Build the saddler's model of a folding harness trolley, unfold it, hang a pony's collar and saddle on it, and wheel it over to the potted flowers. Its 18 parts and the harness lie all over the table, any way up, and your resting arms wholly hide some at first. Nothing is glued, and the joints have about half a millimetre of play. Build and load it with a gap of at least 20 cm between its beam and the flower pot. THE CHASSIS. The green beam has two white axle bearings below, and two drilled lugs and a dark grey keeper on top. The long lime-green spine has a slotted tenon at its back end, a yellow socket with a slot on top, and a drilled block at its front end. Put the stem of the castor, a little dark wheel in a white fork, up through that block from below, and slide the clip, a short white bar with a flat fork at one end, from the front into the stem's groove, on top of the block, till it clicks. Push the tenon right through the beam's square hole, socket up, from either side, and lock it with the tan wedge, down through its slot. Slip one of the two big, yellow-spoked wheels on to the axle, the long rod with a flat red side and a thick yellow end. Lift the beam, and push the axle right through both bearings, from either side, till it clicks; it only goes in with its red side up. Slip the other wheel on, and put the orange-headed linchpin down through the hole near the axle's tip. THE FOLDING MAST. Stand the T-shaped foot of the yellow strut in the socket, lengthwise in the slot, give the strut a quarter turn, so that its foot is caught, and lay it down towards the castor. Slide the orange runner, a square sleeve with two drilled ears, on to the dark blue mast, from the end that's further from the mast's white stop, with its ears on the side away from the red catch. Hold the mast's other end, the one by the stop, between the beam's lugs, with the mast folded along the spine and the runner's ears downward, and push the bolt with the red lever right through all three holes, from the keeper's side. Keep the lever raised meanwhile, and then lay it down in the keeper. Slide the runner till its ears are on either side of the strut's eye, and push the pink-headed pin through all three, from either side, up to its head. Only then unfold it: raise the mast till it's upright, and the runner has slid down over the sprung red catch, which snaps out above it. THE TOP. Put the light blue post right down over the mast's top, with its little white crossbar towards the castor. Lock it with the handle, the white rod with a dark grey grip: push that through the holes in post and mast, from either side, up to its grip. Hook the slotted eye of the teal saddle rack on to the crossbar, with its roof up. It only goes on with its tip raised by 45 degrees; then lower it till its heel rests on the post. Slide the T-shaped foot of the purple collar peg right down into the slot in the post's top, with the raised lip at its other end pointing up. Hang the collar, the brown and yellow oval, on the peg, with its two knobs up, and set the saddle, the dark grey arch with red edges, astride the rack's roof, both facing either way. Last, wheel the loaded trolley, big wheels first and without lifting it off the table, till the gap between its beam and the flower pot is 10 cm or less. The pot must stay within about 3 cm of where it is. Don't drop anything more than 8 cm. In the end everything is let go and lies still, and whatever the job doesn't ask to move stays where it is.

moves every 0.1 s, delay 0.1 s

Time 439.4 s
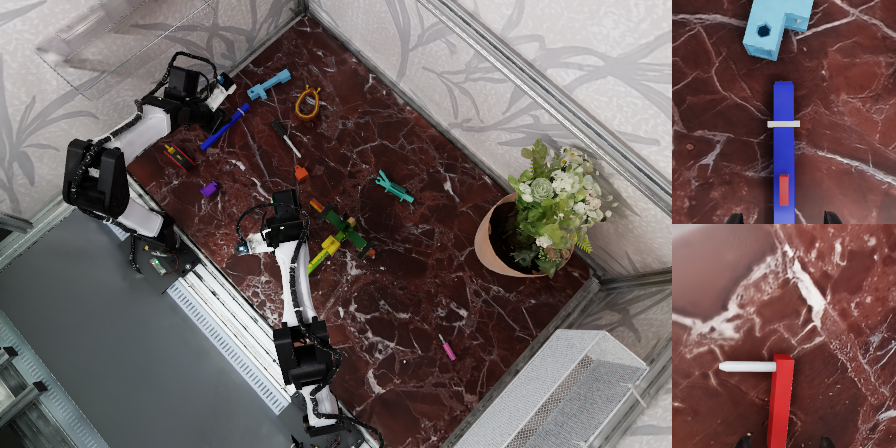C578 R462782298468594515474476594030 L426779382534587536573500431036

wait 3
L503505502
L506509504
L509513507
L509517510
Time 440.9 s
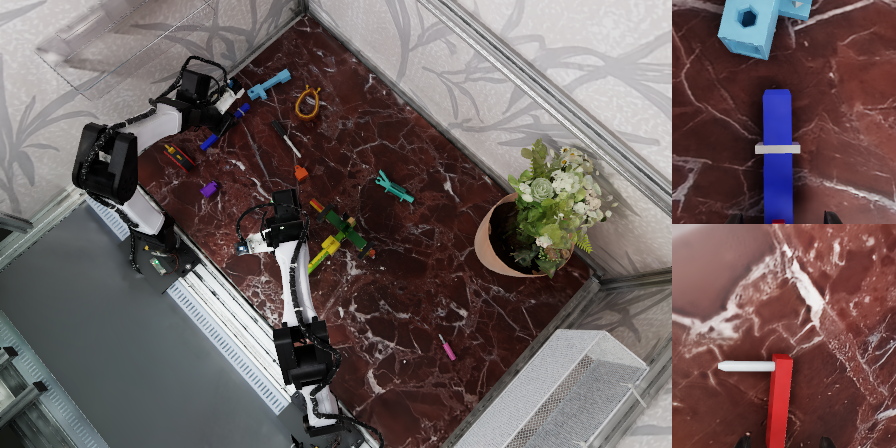C578 R462782298468593516474476594030 L429788385533588534572500431036

L508509512
L508508511
L507505511
L507503510
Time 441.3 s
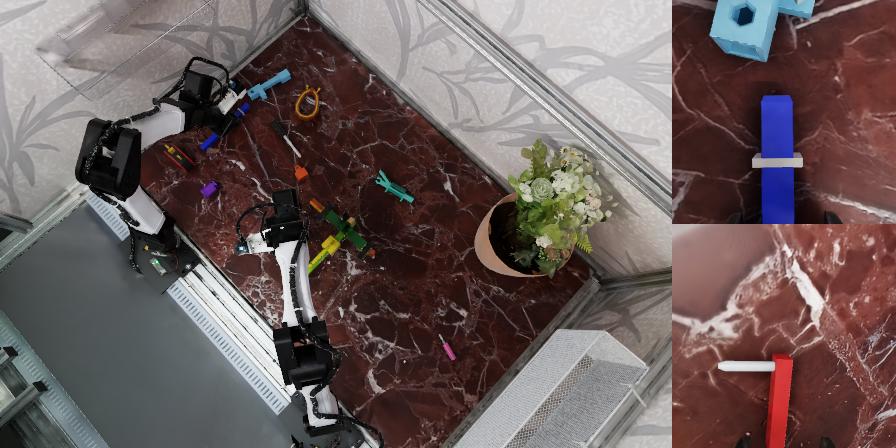C578 R462782298468593516474476594030 L429791385533588534572500431036

L506502509
L506502509
L505502508
L505502508
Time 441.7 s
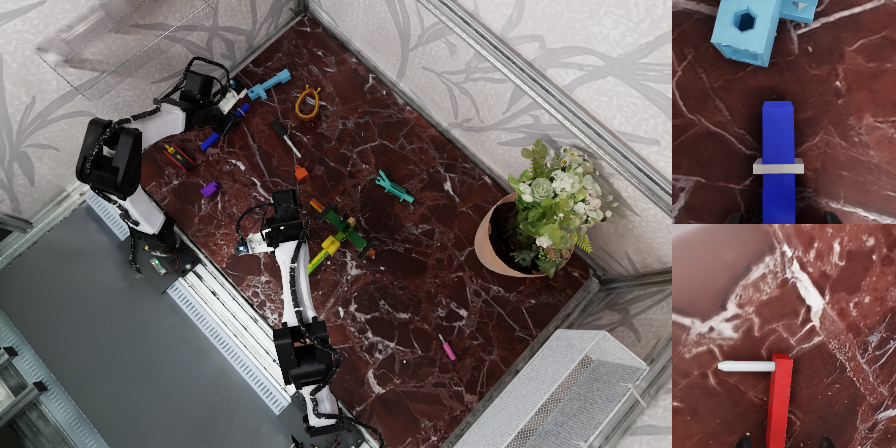C578 R462782298468593516474476594030 L430791386533588535572500431036

L504501507
L503500505
L502499503
hold
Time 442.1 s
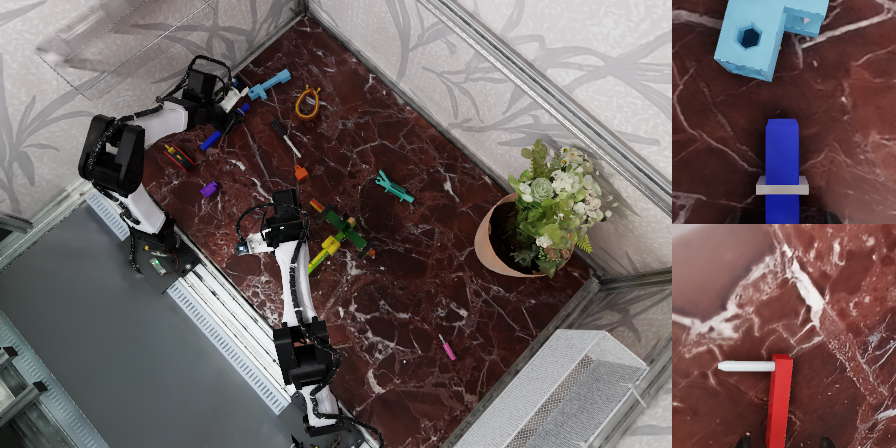C578 R462782298468593516474476594030 L431791388533587536573500432036

hold
hold
hold
L499501499500501500464
L500500500500501500464
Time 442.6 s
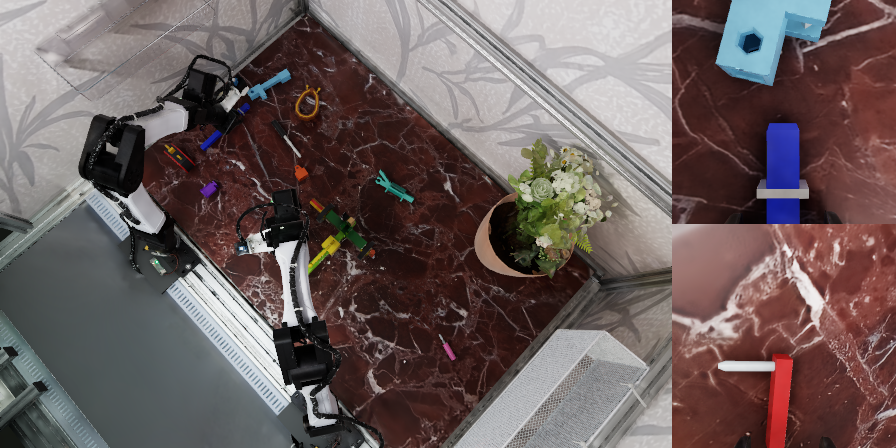C578 R462782298468593516474476594030 L431791388533587536573500432026

L500500500500501500484
L500500499500500500487
L499500499500500500487
L500500499500500500487
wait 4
L500496500
L500491500
L500487500
L500483500
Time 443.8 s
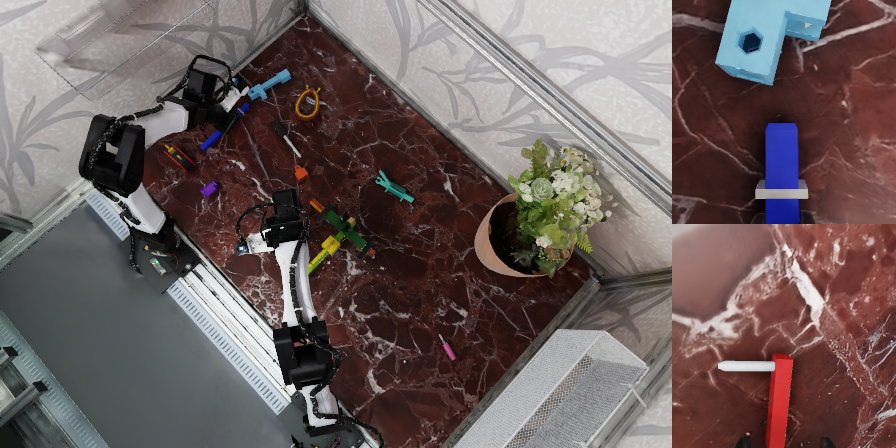C578 R462782298468593516474476594030 L431791388533587535573500432014

L501480500501501500490
L501479499501502500490
L502479493501507502490
L504480488500512503490
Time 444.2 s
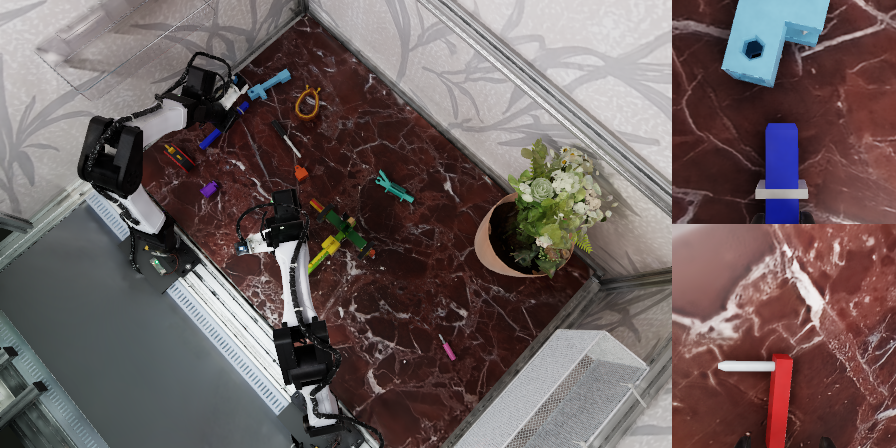C578 R462782298468593516474476594030 L431789388533588535573500431014

L507482478499518505490
L510482471498523505490
L512484465498526505490
L512485463498527505490
